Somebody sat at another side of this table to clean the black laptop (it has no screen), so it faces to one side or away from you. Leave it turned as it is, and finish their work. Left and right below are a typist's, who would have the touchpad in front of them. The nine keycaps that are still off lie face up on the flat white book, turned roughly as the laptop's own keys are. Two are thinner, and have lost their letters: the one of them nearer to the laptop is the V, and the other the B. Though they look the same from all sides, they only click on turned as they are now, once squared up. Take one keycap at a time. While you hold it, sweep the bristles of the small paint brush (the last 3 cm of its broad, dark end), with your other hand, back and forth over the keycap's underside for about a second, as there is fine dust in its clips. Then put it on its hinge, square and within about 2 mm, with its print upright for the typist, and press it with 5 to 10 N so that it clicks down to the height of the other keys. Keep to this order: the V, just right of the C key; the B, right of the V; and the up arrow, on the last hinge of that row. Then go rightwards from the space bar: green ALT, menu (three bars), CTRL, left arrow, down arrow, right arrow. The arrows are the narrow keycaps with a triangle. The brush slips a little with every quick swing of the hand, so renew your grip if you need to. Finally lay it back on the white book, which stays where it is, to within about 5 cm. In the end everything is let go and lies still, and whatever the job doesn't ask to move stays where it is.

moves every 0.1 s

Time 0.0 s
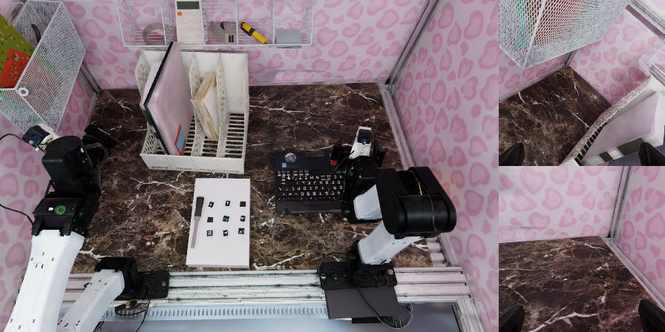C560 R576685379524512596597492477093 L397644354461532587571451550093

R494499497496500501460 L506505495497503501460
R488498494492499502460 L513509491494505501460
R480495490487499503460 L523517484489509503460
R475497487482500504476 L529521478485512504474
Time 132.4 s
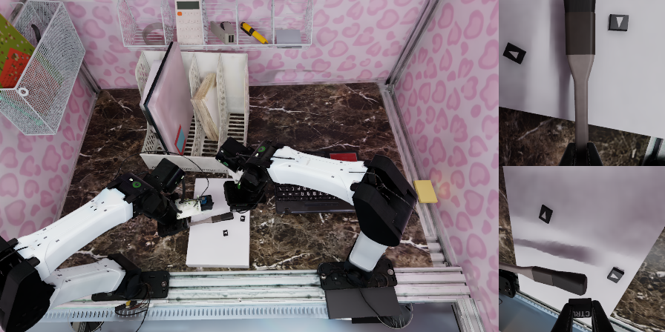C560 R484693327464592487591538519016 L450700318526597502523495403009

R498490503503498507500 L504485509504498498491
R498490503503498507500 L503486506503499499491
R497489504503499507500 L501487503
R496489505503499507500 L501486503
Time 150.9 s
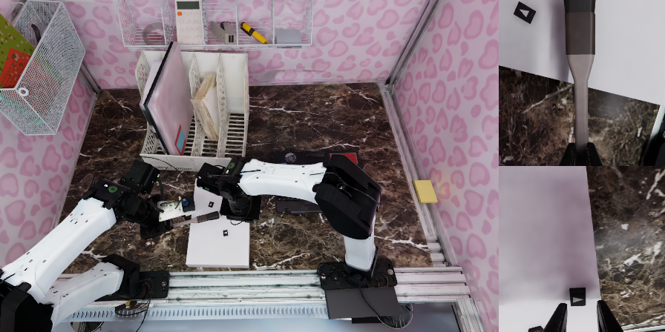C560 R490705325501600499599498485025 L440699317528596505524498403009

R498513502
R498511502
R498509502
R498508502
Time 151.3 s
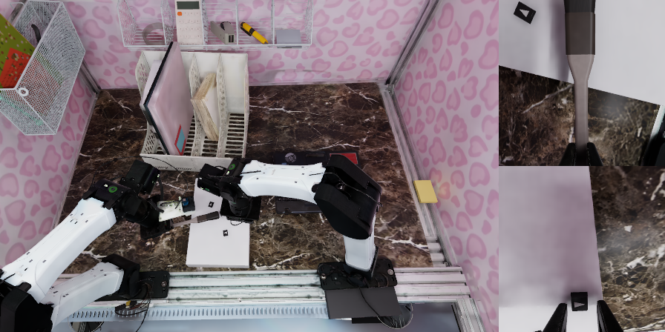C560 R489706325500600499599500485025 L440699317528596505524498403009

R499508502
R500508501
R501508501
R501506500
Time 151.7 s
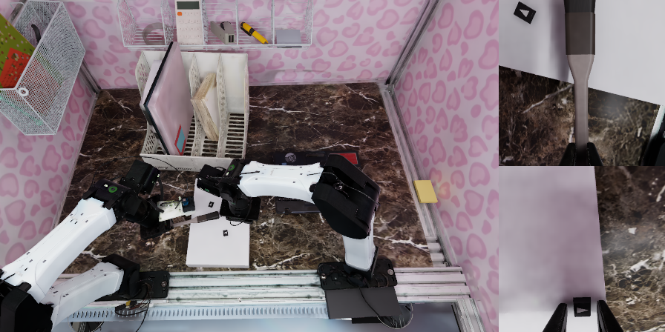C560 R489707325500600499599500485025 L440699317528596505524498403009

R501503501
R501503501
R501503501
R500503501
R500503500
R500503500
R501503500
R501503500
R501503501
R500503500
R500503500500499500483
R500503500500499500483
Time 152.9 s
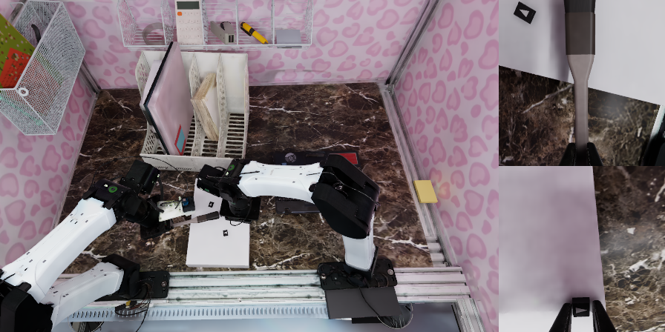C560 R489707325501600499599499485015 L440699317528596505524498403009

R501503500500499500490
R501503500
R501503500
R501503499
R501488499500500499505
R502473499
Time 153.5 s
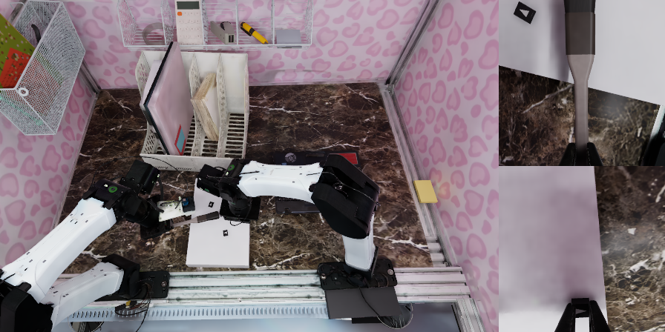C560 R489707325501600499599499485012 L440699317528596505524498403009

R500470500
R499465501500495506500
R499466500500490512500
R499463499500487518500
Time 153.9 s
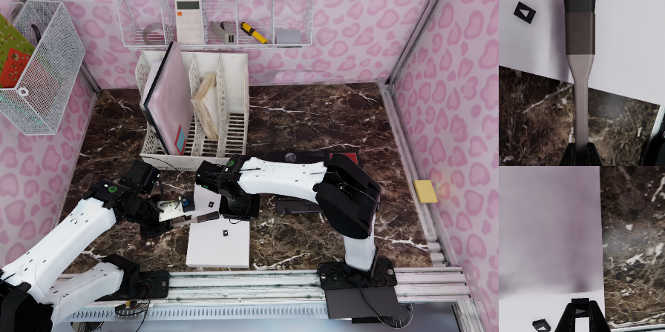C560 R489703325500600498599499489012 L440699317528596505524498403009

R497460500500485522500
R491460502500484524500
R488462502500482524500
R485465502500482524500 L511500502
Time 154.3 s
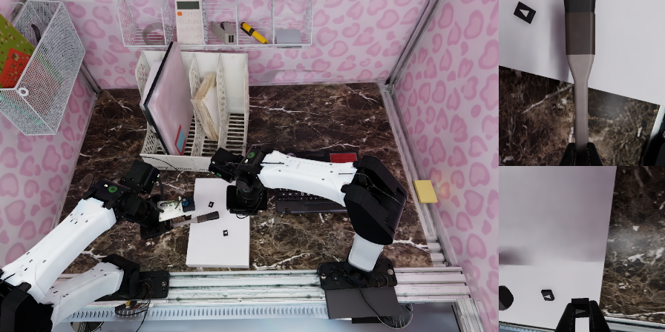C560 R490696326482598494598518503012 L440699317528596505525498403009

R483466502501482524500 L522500505
R484470501501486520500 L520500506
R484474501502488518500 L521498510501498498491
R486477501502490516500 L521495514502497498491
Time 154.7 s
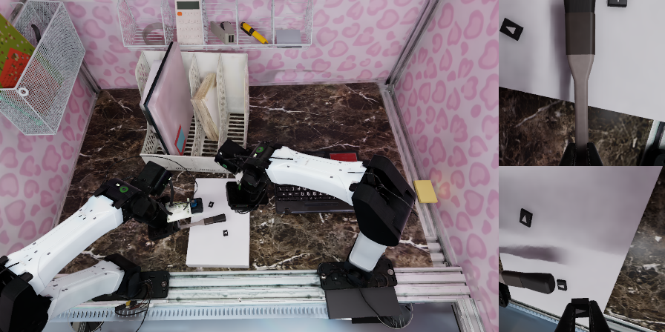C560 R487694327470595489594531515012 L445700316528596503523496403009

R487478502502491516500 L523494514503498498491
R488477502502493514500 L520494512503498498491
R490480501502495512500 L512491510503498498491
R492483500503496510500 L507488509502498499491
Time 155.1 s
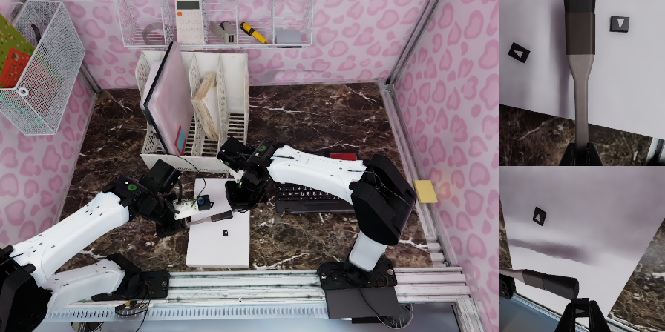C560 R485694327465593487591537519012 L450699318529596504524497403009

R494486500503498508500 L505486508
R494487501503499508500 L504487505
R493487502503499508500 L502488502
R493487502503499508500 L502488501
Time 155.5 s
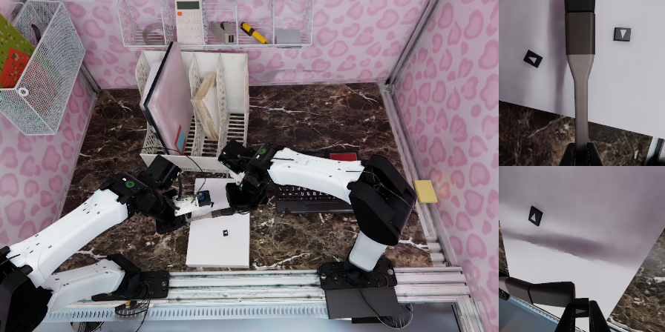C560 R485696327464592487590538520012 L450696320529595505524498403009

R494486502503499507500 L502490501
R494485502502499507500 L502493501
R495484502502499506500 L502495501
R495483501502499506500 L503495501
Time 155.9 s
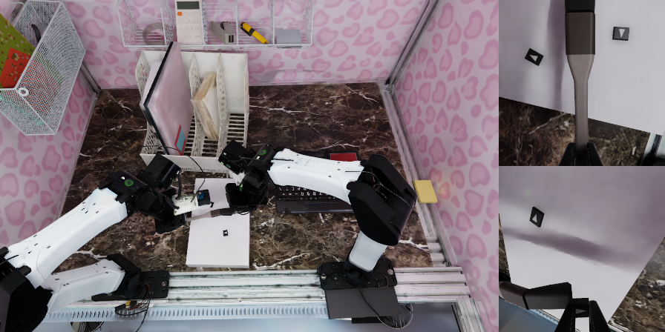C560 R485696327463592487590539521012 L450695319529596505525498403009

R496484502502500506500 L504495502
R496484502502500506500 L504494502
R496484502502500506500 L504495502
R495484501502499506500 L502498502
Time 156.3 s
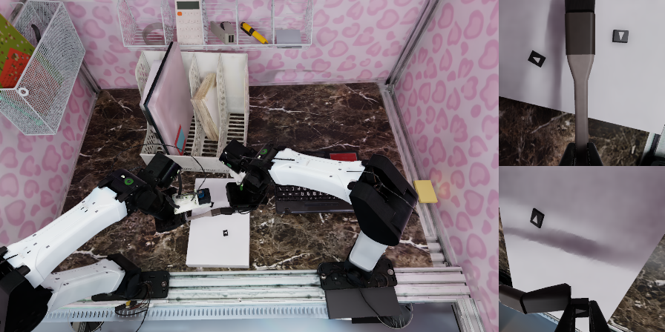C560 R485695327462592487590539520012 L450694320528596505525498403009

R495485500502499505500 L502499501
R495490499501499504500 L502500501
R496495500 L502499501
R498498501 L502499501
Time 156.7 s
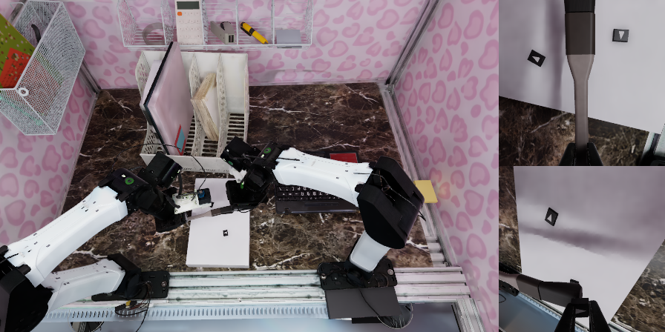C560 R484693327459590488588543521012 L450694320528596505525498403009

R499499501 L502499501
L502499501
hold
hold
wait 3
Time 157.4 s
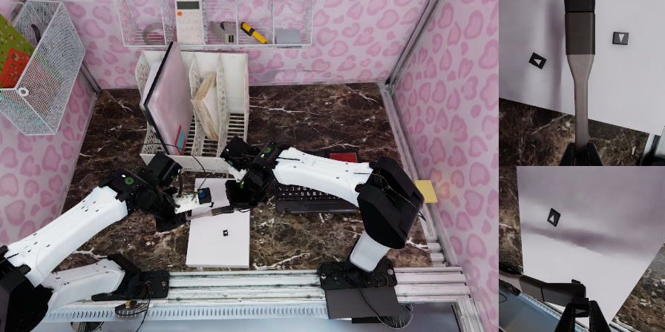C560 R484692328458590488588543521012 L451694320529596505525498403009

hold
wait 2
L498501506
L496501512
L498501504
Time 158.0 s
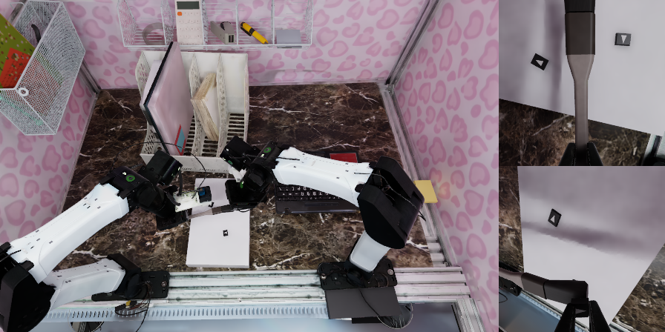C560 R484692328458590488588543521012 L451694321529596504525497403009

L501501495
L503500485
L503501480
L497503490
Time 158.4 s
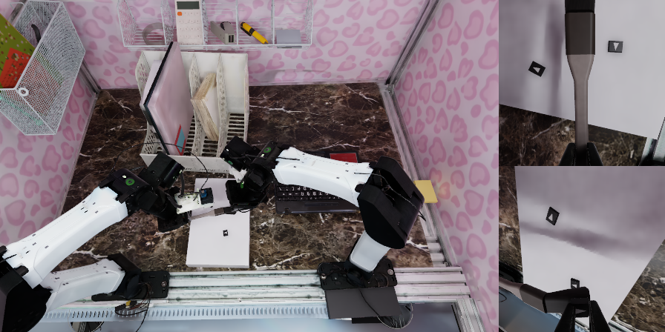C560 R484692327459590488588543521012 L453693319531595506523498403009

L492506501
L489506511499498502491
L489505516
L495503505
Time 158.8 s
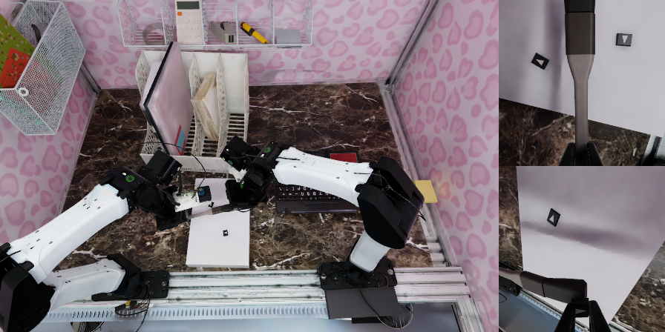C560 R484692328459590488588543521012 L451694321529595505526497403009

L501500494
L503500484
L503501480
L496504490
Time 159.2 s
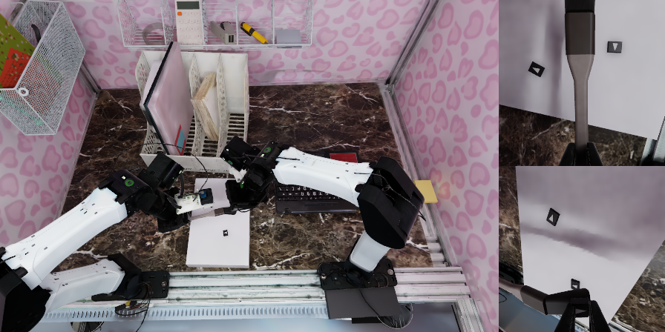C560 R484692328459590488588543521012 L453693319531595506523499403009

L492506502499498502491
L489506511499498503491
L489505516499499502491
L495503506
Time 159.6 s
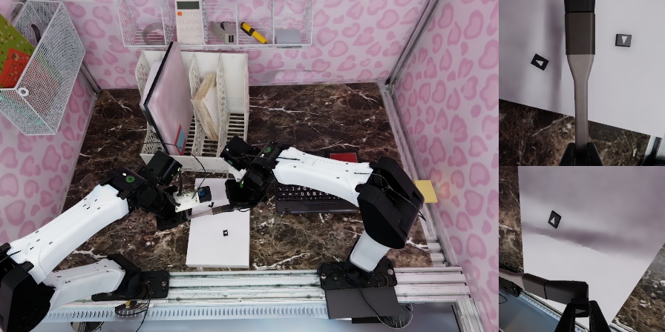C560 R484692328458590489588543521012 L451694321530595505526497403009

L500500495
L503500484
L503500479
R509499505500501497500 L490508480
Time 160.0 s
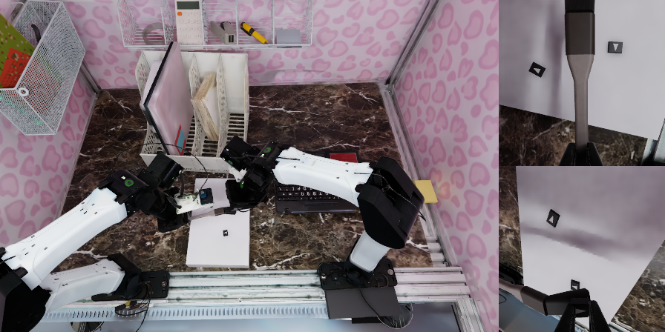C560 R484692328459590488588543521012 L453693319532595506523499403009

R518498511501502495500 L477515483498498503491
R528499520501504492500 L468517485498498504491
R535500526502505490500 L465516485498499504491
R538501528502505488500 L465515483497501504491
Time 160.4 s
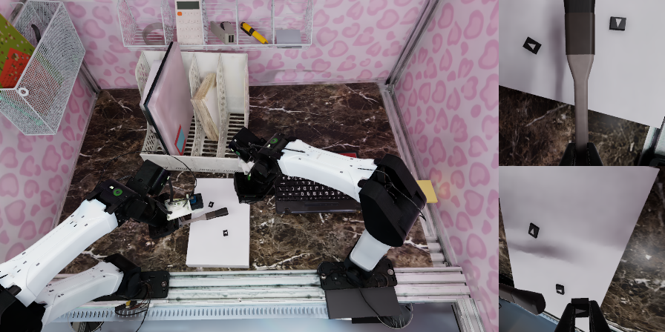C560 R491692334463593491591538517012 L446695317531595509527500404009

R539504527502504487500 L471513483497503503491
R539507527502504486500 L476512483496504503491
R539510525501503486500 L481511482496504503491
R539511526501503486500 L486510484496504503491
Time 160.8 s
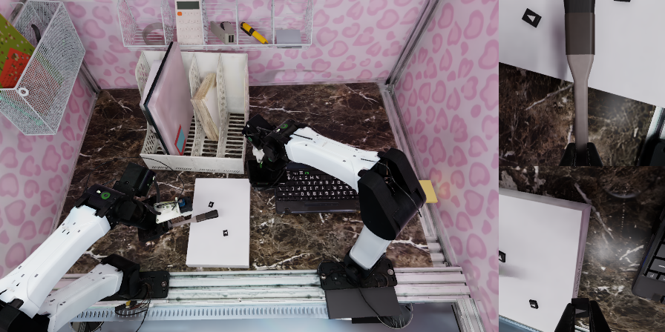C560 R501693344473596495595528512012 L440696316531595509527501404009

R539511526501503486500 L491509485496503503491
R538511526501504486500 L493509487496503503491
R538513526502504486500 L494509487496502502491
R538514526501504486500 L493509488496501502491
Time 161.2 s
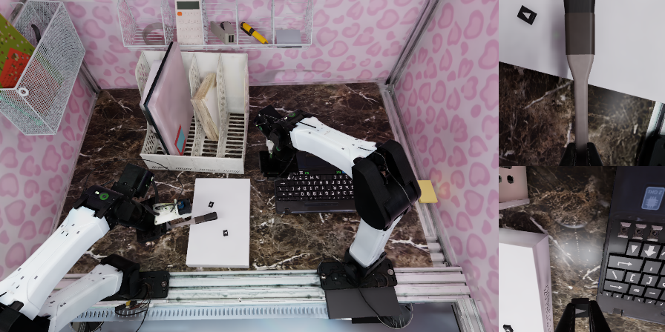C560 R512696353483599498598517507012 L439697315531595508524501403009

R537515526501503486500 L494508488495501502491
R526510518501502489500 L495506490496500502491
R522511513501501490500 L497504494
R520511511501501491500 L498503496
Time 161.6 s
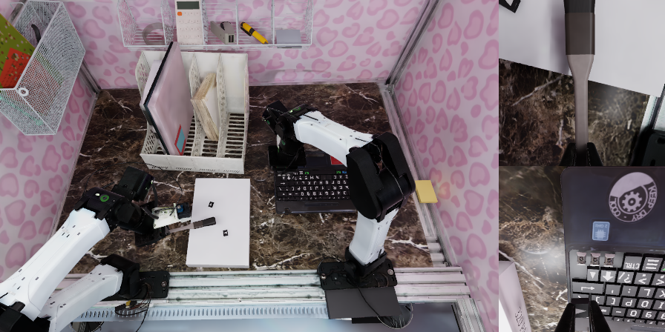C560 R519700360492600500600508504012 L438698312529595505524498403009

R519513512500502491500
R518513512500503492500
R513508509501502494500
R509507506501501495500
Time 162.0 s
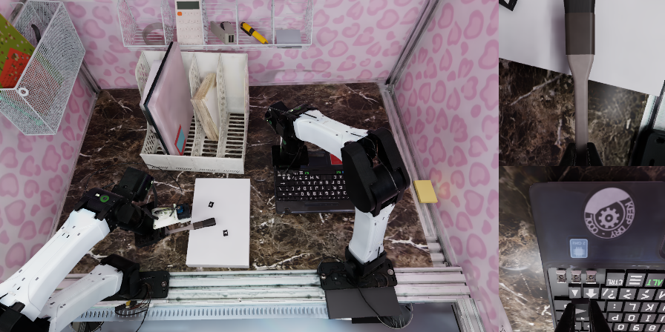C560 R523704362497600500600503502012 L438698312529595505524498403009

R507508505501501495500
R508511504500501495500
R508511503500502495500
R507510502500502496500
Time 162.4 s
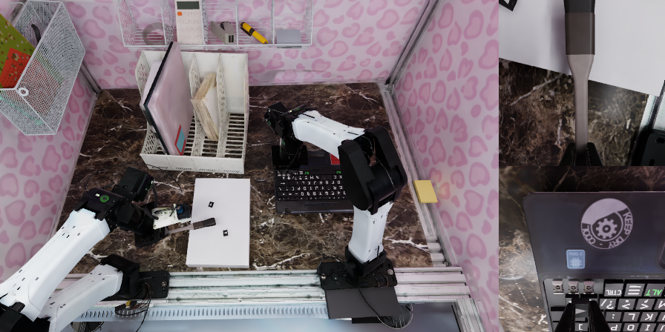C560 R523706364499600501600501502012 L438698312529595505524498403009

R507510500500501496500
R507511498499501496500
R507512497499501496500
R508511495498501496500
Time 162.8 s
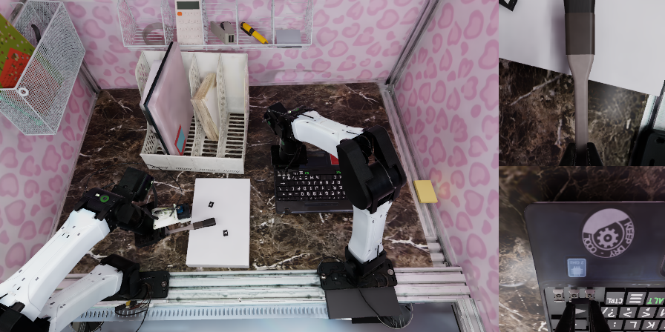C560 R523707365499600503600501502012 L438698312529595505524498403009

R508509495498501496500
R507508494498501497500
R508507494498501497500
R508507494497501497500
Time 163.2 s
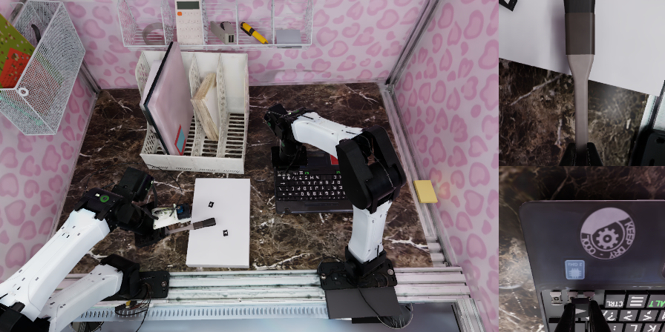C560 R524708365500600502600500502012 L438698312529595505524498403009

R506505495498501497500
R505503497498501498500
R503502497
R502501497
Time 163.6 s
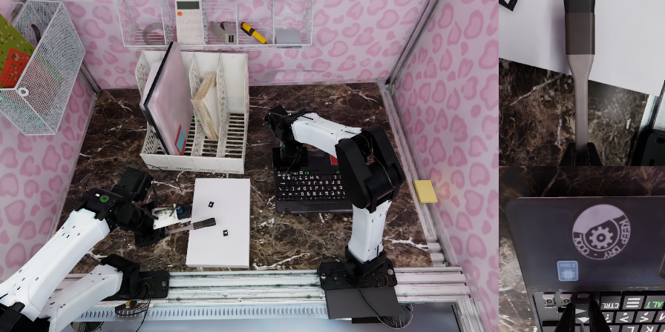C560 R525709364502600501600498501012 L438698312529595505524498403009

R502501498
hold
hold
hold
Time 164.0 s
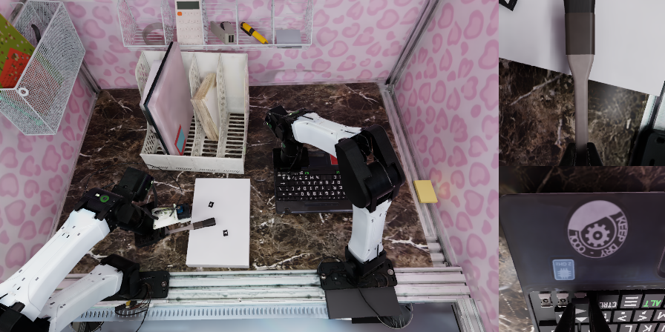C560 R525709364502600500600498501012 L438698312529596505524498403009

hold
hold
R499499500501500500514
R499499500501500500509
R499500500501500500505
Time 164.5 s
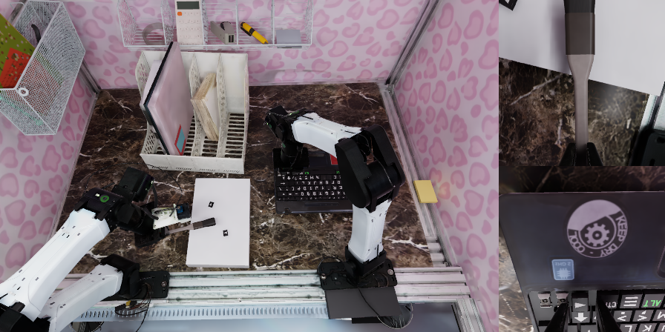C560 R525709364502600500600498501022 L438698312529596505524498403009

hold
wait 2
R499498502
R497489503
R496480503
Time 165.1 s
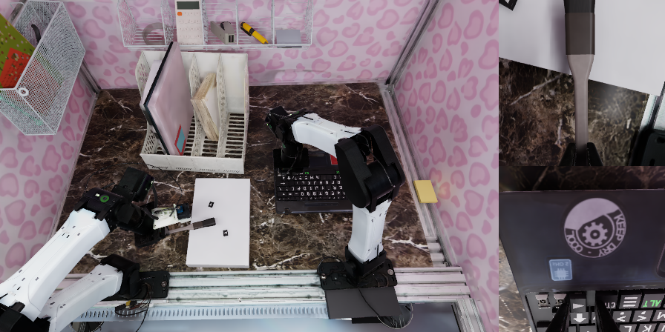C560 R526709363503600500600497500022 L438698312529596505524498403009

R496479504501500500478
R496480504501500501478
R498486501501500500493
R498490499
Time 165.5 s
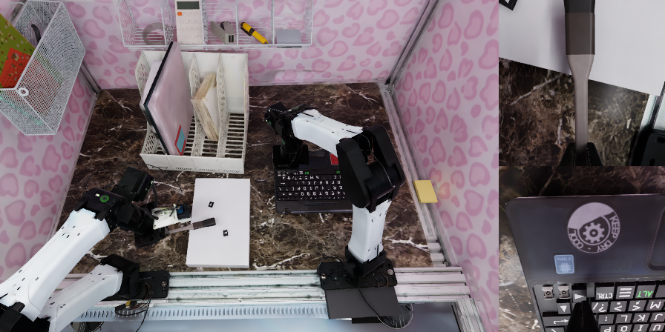C560 R525706364503600500600497500000 L438698312529596505524498403009

R498498501
R497506501
R497510502
R497514501
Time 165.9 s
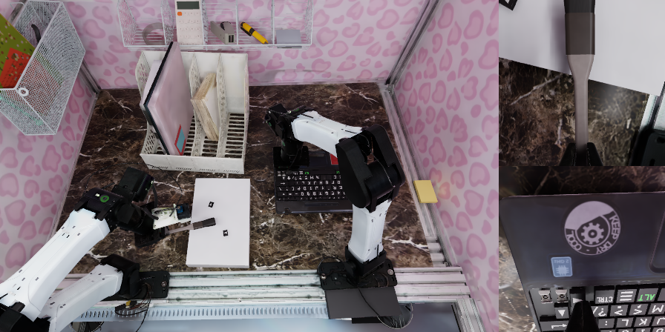C560 R526708364503600500600497500000 L438698312529596505524498403009

R496512502
R496512502
R497518501
R497522501
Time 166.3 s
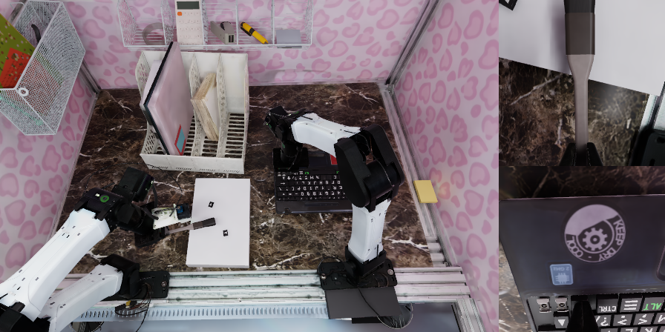C560 R525709364503600501600497499000 L438698312529596505524498403009

R498527499
R498526499
R498526499
R498515499
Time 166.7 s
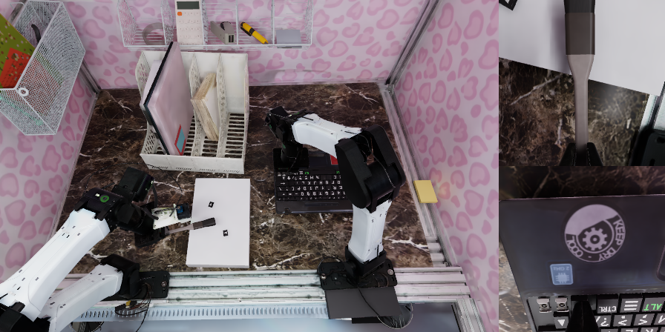C560 R525709364503600502600497499000 L438698312529596505524498403009

R498504499
R498504499
R498504499
R497505500
R497505501
R497505500
R497505501
R497505500
R497504500
R498504499
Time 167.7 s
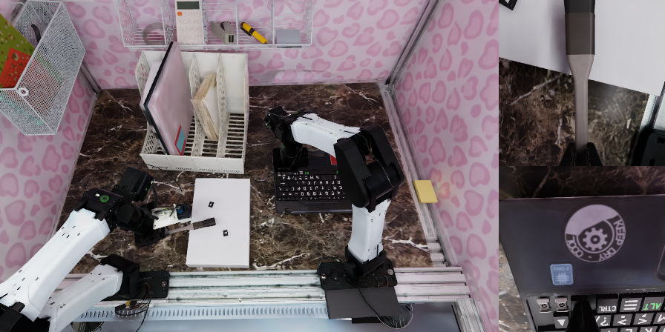C560 R525709364504600501600496500000 L438698312529596505524498403009

R498504499
R498504499
R498504499
R498504499
R498492499
R498480499
R491467494499501501530
R485455488500503502530
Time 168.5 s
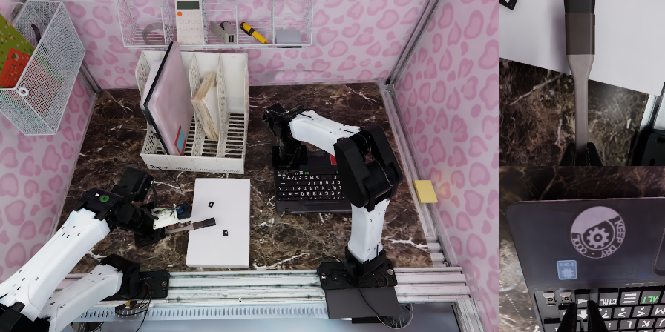C560 R524706365504600501600496500019 L438698312529596505524498403009

R476456480500504502520
R472458473499506502500
R470459472500507503500
R479466479500507503500
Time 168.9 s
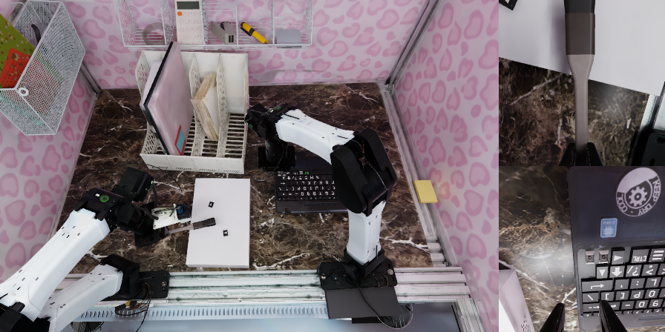C560 R515700359505600500600495498029 L438698312529596505524498403009

R478469480501507503500
R475471479501508503500
R467471476501508503500
R474476481501506503500
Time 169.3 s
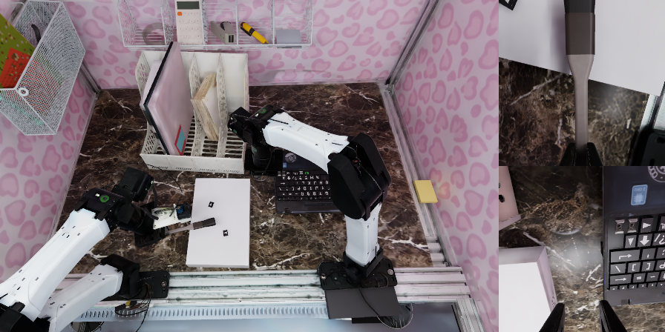C560 R504694353503600501600497494029 L438698312529596505524498403009

R475482481500507502500
R474488480498508501500
R467489478498508501500
R474489481499506501500
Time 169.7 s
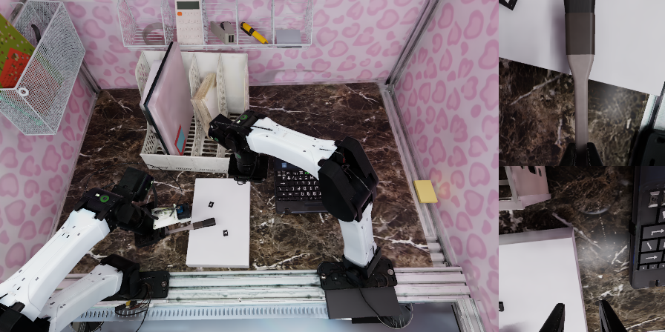C560 R494692347503600501599498489029 L438698312529596505524498403009

R475490482499507502500
R474491482498508501500
R466493481498508501500
R473493482498506501500
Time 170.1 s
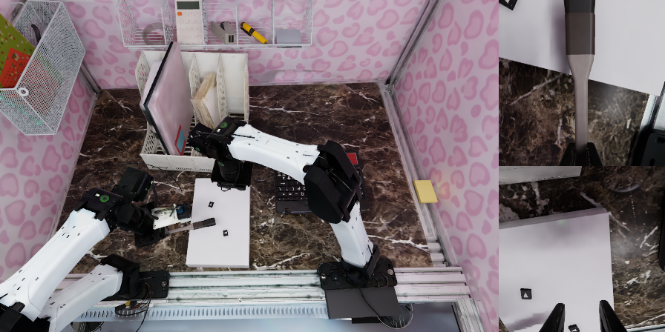C560 R483693342502600501599498485029 L438698312529596505524498403009

R475496482498507501500
R476499484498508501500
R470500485499508501500
R475500485499506501500
